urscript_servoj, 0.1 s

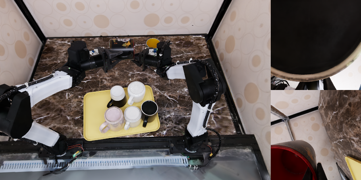R joints 19 107 55 38 -46 97, 418 -33 164, 41 90 -17, -33 -3 -94, 9. L joints -27 86 53 22 38 -102, 350 15 251, 42 -89 -16, 37 1 93, 24. Camera -167 -45 821, 51 -1 -86, -3 -100 -1
servoj([0.3302, 1.8719, 0.9684, 0.6594, -0.7948, 1.6845]) # right
rq_move(230) # right
servoj([-0.4667, 1.5092, 0.9201, 0.3807, 0.6588, -1.7817]) # left
rq_move(188) # left

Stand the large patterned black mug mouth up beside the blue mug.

servoj([0.3228, 1.8454, 0.9923, 0.6985, -0.8415, 1.6554]) # right
rq_move(255) # right
servoj([-0.4559, 1.5028, 0.8865, 0.2848, 0.6740, -1.7783]) # left
rq_move(107) # left
